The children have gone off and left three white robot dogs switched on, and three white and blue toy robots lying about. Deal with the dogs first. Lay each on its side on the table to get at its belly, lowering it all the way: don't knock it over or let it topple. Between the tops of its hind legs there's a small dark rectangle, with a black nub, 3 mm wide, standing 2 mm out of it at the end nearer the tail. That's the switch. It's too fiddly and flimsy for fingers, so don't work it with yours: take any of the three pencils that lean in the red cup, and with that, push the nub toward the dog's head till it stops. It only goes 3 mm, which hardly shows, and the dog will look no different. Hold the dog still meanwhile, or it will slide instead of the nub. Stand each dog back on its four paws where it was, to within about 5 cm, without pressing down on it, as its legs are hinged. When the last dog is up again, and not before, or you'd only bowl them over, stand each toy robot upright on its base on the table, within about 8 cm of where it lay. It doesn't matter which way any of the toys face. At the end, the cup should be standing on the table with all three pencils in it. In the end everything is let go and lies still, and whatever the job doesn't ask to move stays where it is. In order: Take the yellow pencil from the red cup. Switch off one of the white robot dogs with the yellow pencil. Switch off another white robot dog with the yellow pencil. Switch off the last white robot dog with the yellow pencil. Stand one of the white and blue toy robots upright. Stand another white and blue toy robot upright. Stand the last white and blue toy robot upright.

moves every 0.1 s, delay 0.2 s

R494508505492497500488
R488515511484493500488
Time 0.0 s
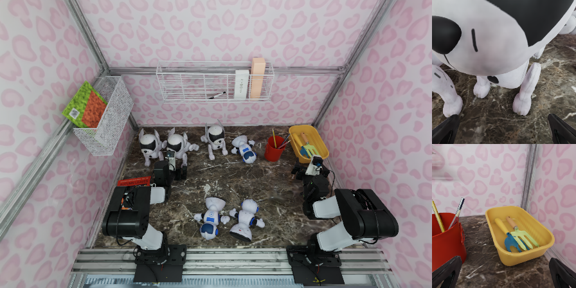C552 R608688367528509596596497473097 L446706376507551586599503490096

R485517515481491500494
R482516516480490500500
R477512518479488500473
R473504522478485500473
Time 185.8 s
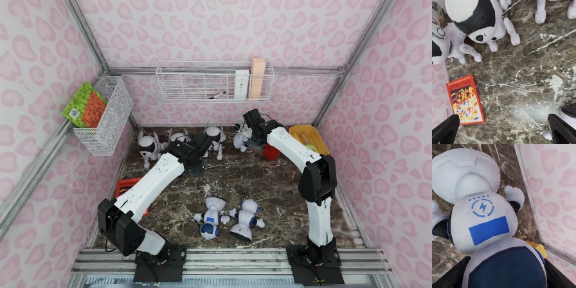C552 R551681401517579558534439572075 L466670351473586544592536485097

R495481508494477483490
R493482508496477482490
R492482509498477482490
R493485506500477481490
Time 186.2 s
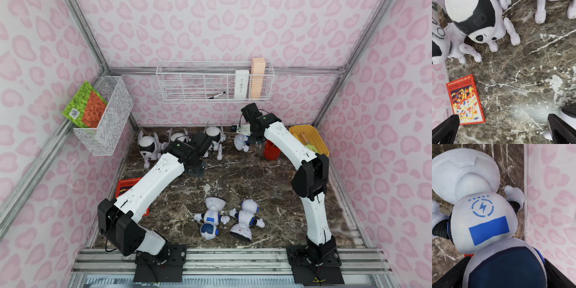C552 R548677405518580558505440580075 L466670351473586544592536485097

R492485506501477480490
R489484507503477480490
R484482509505477481490
R482481510507477482490
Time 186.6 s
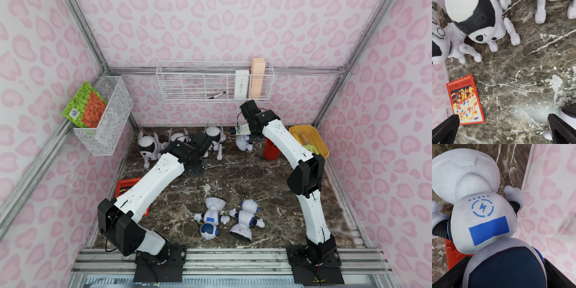C552 R548675407520578560479444580075 L466670351473586544592536485097

R481479513510477483490
R482482511512478483490
R484484507513478482490
R484476502514478483490
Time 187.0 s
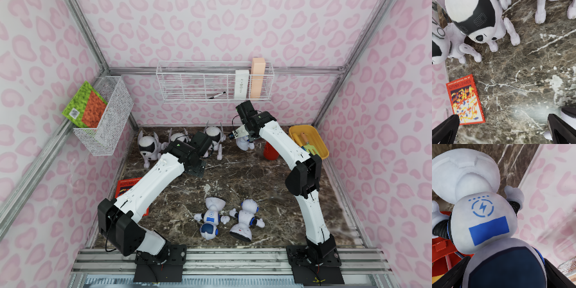C552 R544677409519573565456447573075 L466670351473586544592536485097

R483461503517478486490
R484458504518481490490
R487465503517485493490
R491479502513491497490
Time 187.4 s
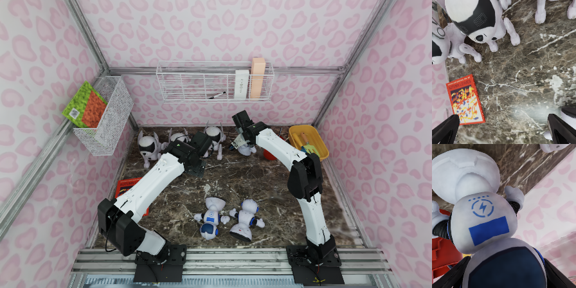C552 R540683408518569570433456560075 L466670351473586544592536485097

R494489501510495500490
R495484502509497502490
R495483502509498502490
R495480503509498503490
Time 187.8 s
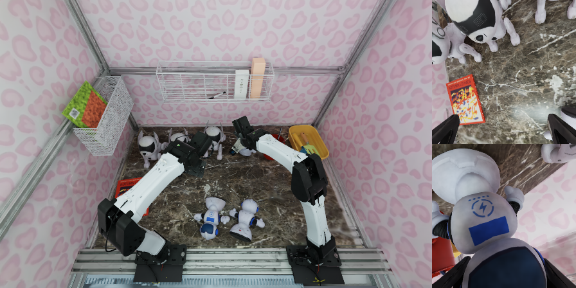C552 R540689407516566573428458555075 L466670351473586544592536485097

R496484502507498502490
R496484502506498502490
R496488501505498502490
R496491500505498502490
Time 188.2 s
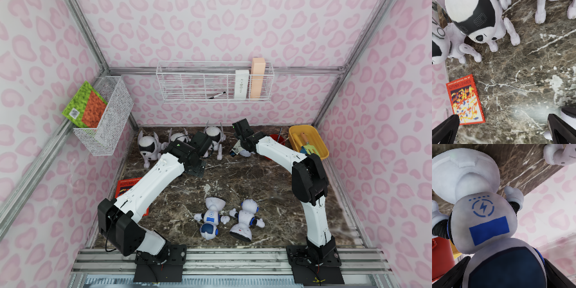C552 R540688407516564575427456553075 L466670351473586544592536485097

R496494500504498502490
R496497499503498502490
R496500499
R496502499501498501490
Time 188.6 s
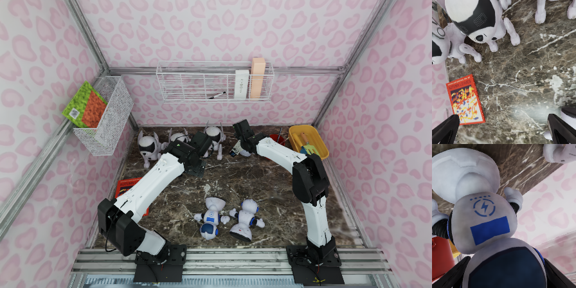C552 R540688407516563576427455552075 L466670351473586544592536485097

R496503499
R496503499
R496503499
R496503499
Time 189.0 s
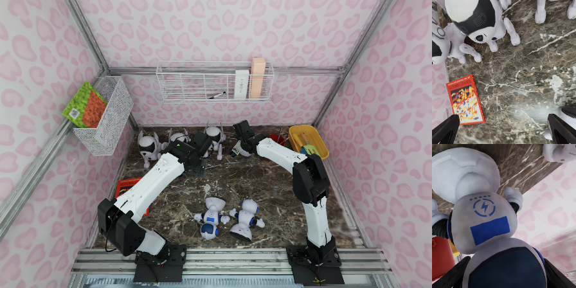C552 R540688407516562577428455552075 L466670351473586544592536485097

R496503499
R496503499
R496503499
R496503499
R496504499
R498502499500499501522
R499500500500500500522
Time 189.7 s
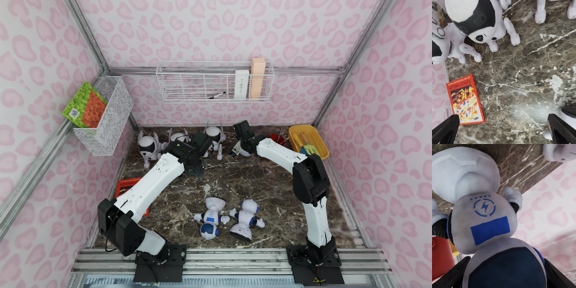C552 R540688407516562577427455552075 L466670351473586544592536485097

R499497495499500500518
R499493491
R498489486
R498485480
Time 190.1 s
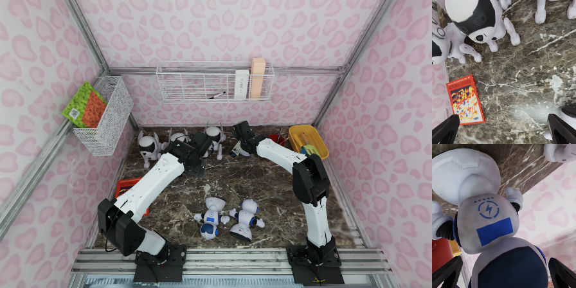C552 R540689406516562577428455552096 L466670351473586544592536485097

R495475475
R494464473
R496458467502499502500
R498458461500499503500
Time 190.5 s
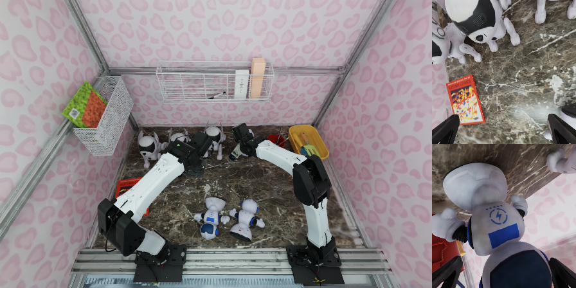C552 R538688401516563576427456552096 L466670351473586544592536485097

R502465463
R511463469498499508500
R520464473498498512500
R524464476497496515500
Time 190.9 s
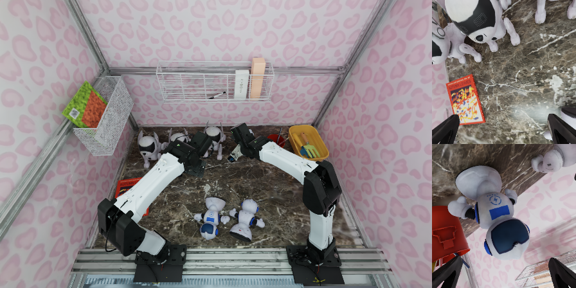C552 R537678392512563576428453551096 L466670351473586544592536485097

R527462479498496517500 L513505495496500497500
R528464479498496517500 L526510490492499493500
R527469477497495517500 L536514486488497490500
R527474477497495516500 L543515482486497489500
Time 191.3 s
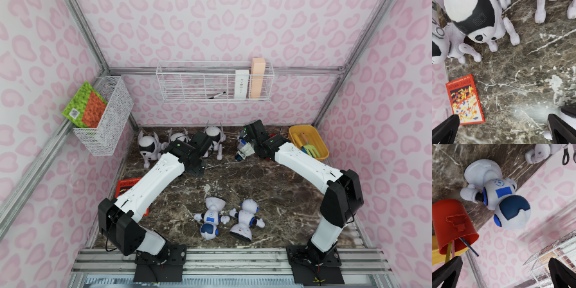C552 R548667386502565576437442551096 L470671351476588541593533484097

R527477478498495516500 L543514480485496489500
R527479479498496515500 L544514479485496489500
R519483483498496513500 L533511481487497492500
R519483484499496513500 L533511480487497493500
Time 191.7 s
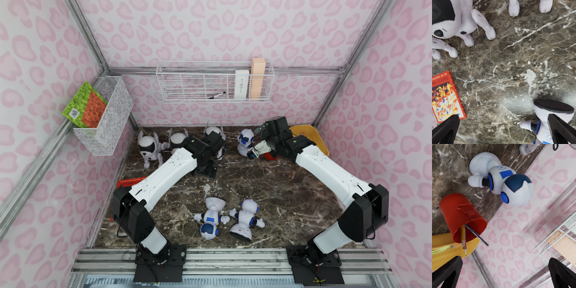C552 R559661381493566575446434552096 L484675348485594530596522482097

R522486483499496513500 L536510479486497493500
R528486481500496514500 L542510478486497493500
R522484483501496512500 L534509479487497495500
R519483482502496512500 L533509478488497496500
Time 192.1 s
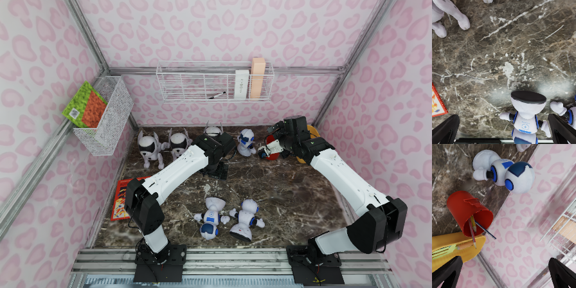C552 R568659379488565575454430554096 L494678345490597521597514481097

R520484482503496512500 L534507478488497496500
R525485480503496513500 L539508477487497495500
R520485484503496510500 L531508480489497496500
R518483485505497509500 L528509479489497498500
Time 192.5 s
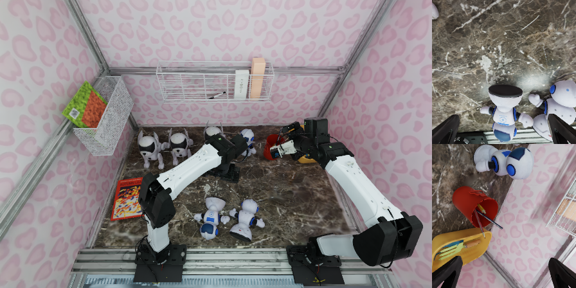C552 R581656374483562576465424555096 L508680340496599511598506480097

R520486484505499507500 L529509478489497498500
R528487482505501507500 L535510478488497498500
R525485485506501506500 L528511479489498499500
R510486489505498504500 L527515478488497501500
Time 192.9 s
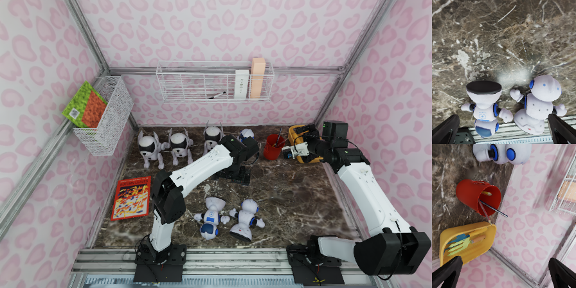C552 R589655371483560578473421555096 L517682337500600504598501481097

R498489492504496503500 L527519477487497502500
R493491494503495502500 L530521477487497502500
R495491495503496501500 L522518478489498502500
R495491495503496501500 L515517480490498503500
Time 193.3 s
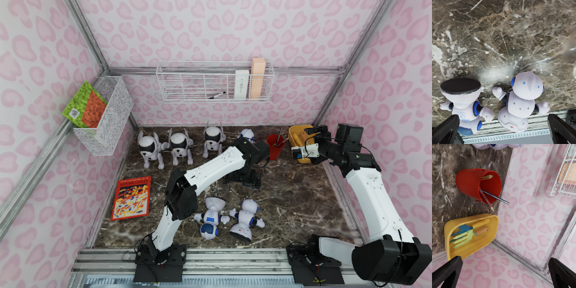C552 R594653369484558580477419554096 L528687333501600496598498482097

R495491495503496501500 L511514483492498503500
R495491495503496501500 L511514486493499503500
R495491495503496501500 L509515486493499504500
R495491495503496501500 L507513486494500504500
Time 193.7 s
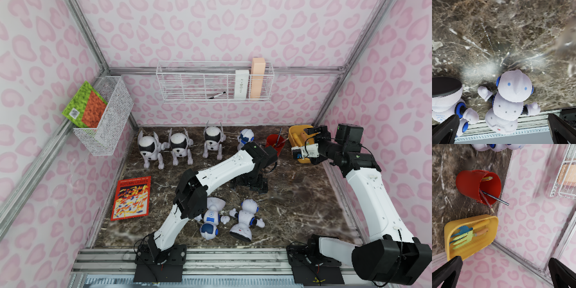C552 R594653369483558580477419554096 L533692331500600491598498482097

R496492495503497500500 L505510487494499504500
R497495497 L503509487494499504500
R498498499 L503508488495499504500
L502509488495500504500
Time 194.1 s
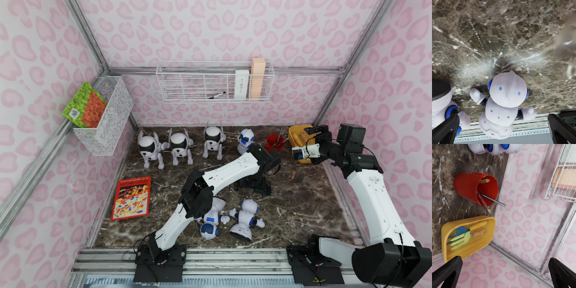C552 R593651368480555581476417550096 L537696329500599488598498482097

R500502500 L502509487495500504500
L500507488495500504500
L498506489495499504500
L497504490495499504500
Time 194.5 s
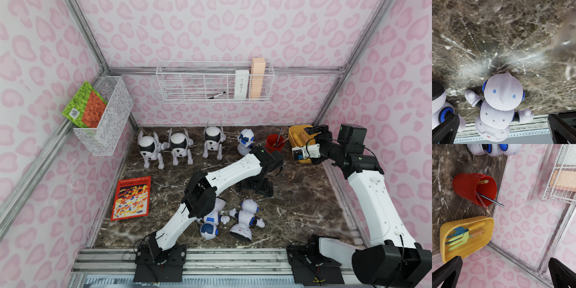C552 R593651368480555581475417550096 L538697329499599487598499482097

L496503490496499503500
L496503490496499503500
L495503490496499504500
L495503491496500504500
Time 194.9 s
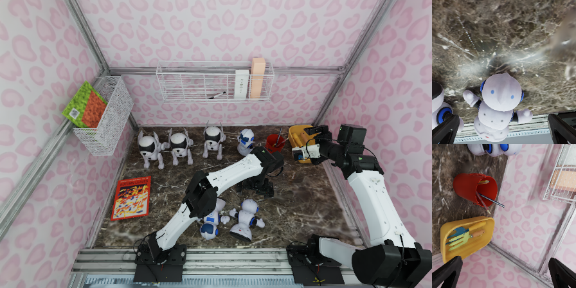C552 R593651368480555581475417550096 L539697329499599487598499482097

L496504492497500503500
L498503496
L499501499
hold
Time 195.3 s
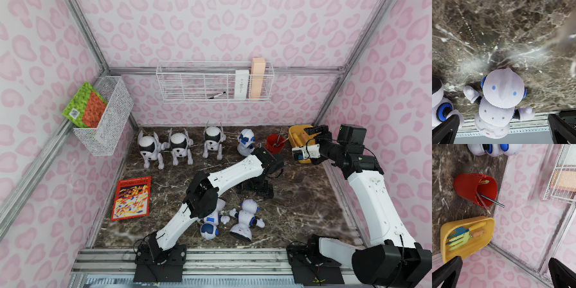C552 R593651368480555581475417550096 L538698326497599484598501483097

hold
hold
hold
hold
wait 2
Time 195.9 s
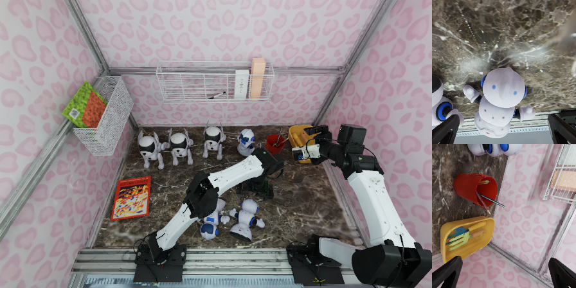C552 R593651368480555581475417550096 L537698326496598483598501483097

L502510499497500499500
L503520498493500499500
L504528498493500499500
L506530501494500498500
L506522503497500497500
L507517504500500496500
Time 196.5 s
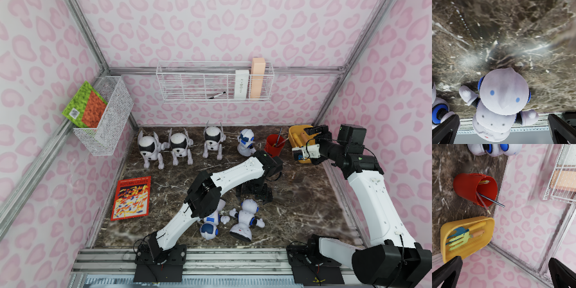C552 R593651368480555581475417550096 L537705324493597476598503483097

L506514503501500496500
L506514502501500496500
L505510502502500496500
L506506502502501496500
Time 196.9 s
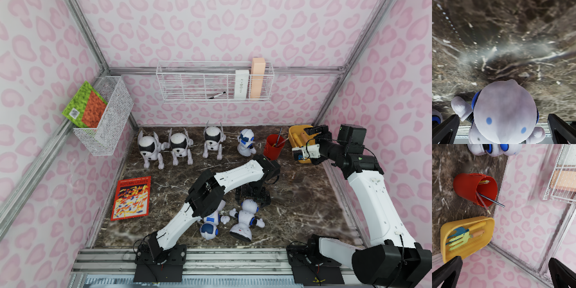C552 R593651368480555581475417550096 L536712323493596474599503483097

L505503501502501497500
L505501501502501497500
L503502500
L502502500
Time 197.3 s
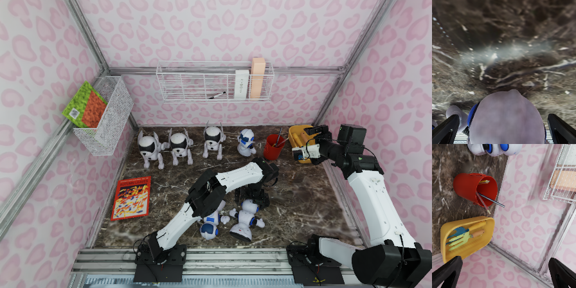C552 R593651368480555581475417550096 L536715323492596474599503483097

L503499501501500497500
L506495502502500496500
L507492503502500496500
L506493502502500496500
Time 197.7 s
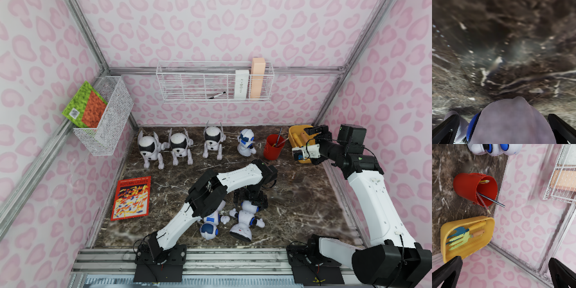C552 R593651368480555581475417550096 L535718322491596473599504483097

L506492502502500496500
L506492502502500496500
L505492502501500497500
L504492501501500497500
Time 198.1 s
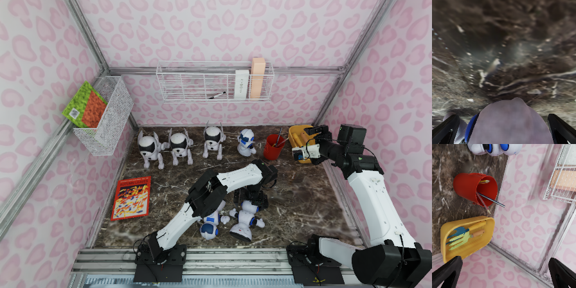C552 R593651368480555581475417550096 L535718323492596474599504483097

L503492501
L503492501
L502494501
L501498501
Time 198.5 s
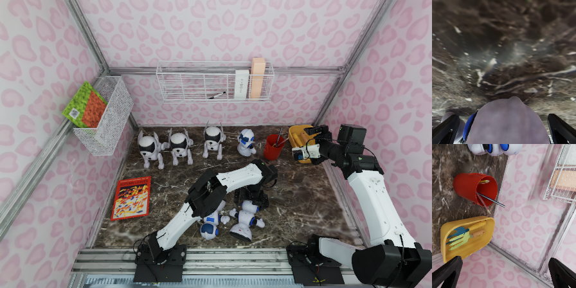C552 R593651368480555581475417550096 L536716323494596474599502484097

hold
L500501500500500500460
L500501500500501500460
L500501500500501501477
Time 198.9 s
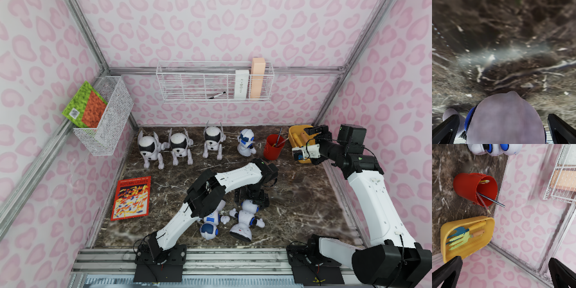C552 R593651368480555581475417550096 L536715323495597474599501484078

L499501500500501501479
L499501500500500501479
L499501500500500501479
hold
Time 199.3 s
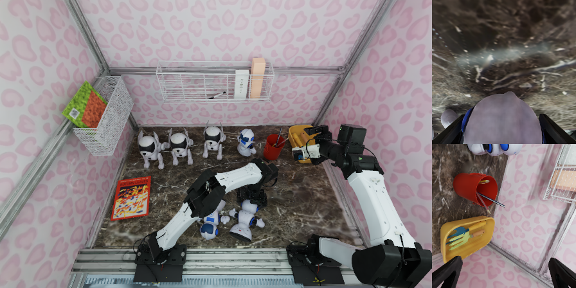C552 R593651368480555581475417550096 L537715323496597475599500484077

hold
hold
hold
L499502499
L499502499
L498502499
L498502499
L498502499
L498502499
L498502499
L498502499
L499502500
L499502500
L499502500
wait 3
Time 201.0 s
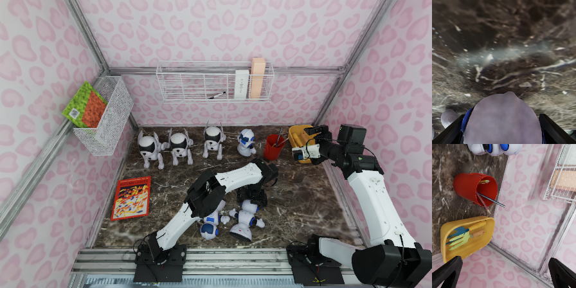C552 R593651368480555581475417550096 L537715323495597474599501483077

hold
L500488500502502501490
L500476501504503502490
L506465504508504499490
L512461506510505497490
L513461507514507493490
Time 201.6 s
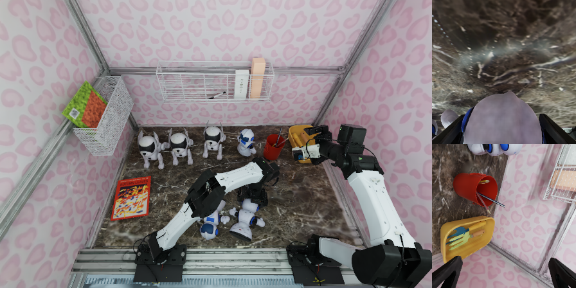C552 R593651368480555581475417550096 L539709324495598479598501481077

L514458508518508490490
L511457506521510488490
L514447506525510483490
L515443506527511480490
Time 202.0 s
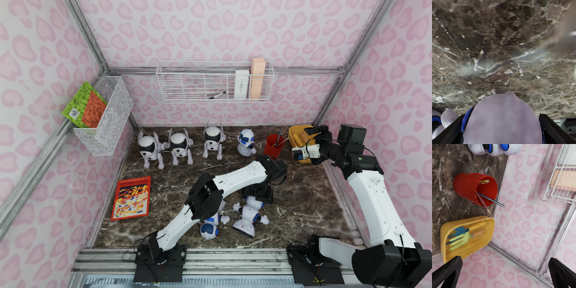C552 R593651368480555581475417551096 L541703324497599490597500475077

L518444507527511478490
L518450507527511477490
L518455507527511477490
L517456506527511476490
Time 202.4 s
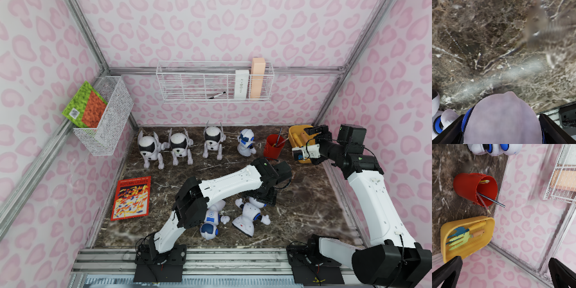C552 R593651368480555581475417551096 L543690322512599510592493463077

L519453506527511474490
L519451505527511472490
L519450505527511470490
L519450504526511469490
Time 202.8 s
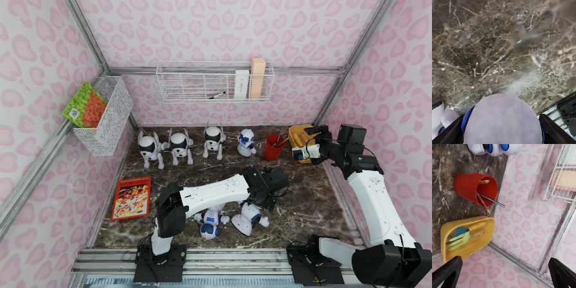C552 R593651368480555581476417551096 L542684319527593525586488450077

L519448503526511468490
L519448503526511467490
L517448501525511465490
L516447500525511464490
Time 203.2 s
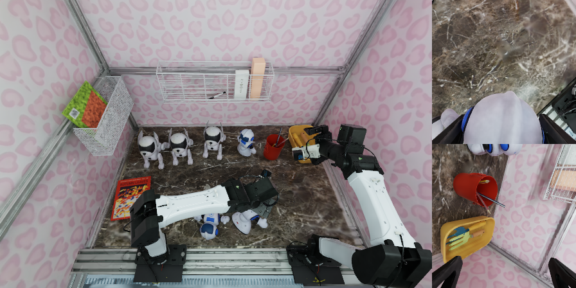C552 R593651368480555581476417551096 L541679316549579536574483435077

L515445500524511463490
L514443499524511461490
L513443498523511460490
L510444495522512459490
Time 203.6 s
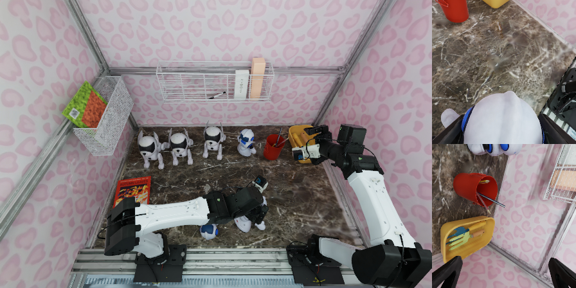C552 R593651368480555581476417551096 L539678314568562540563480425077

L507444494521513458490
L504453495519511460490
L501460497518509462490
L502469501514505469490
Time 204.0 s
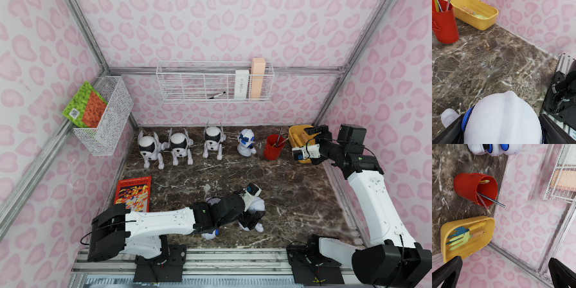C552 R593651368480555581476417551096 L536681311582543537550477416077

L504473503511503475490
L508465504509502478490
L508470504508501480490
L507474503507501482490
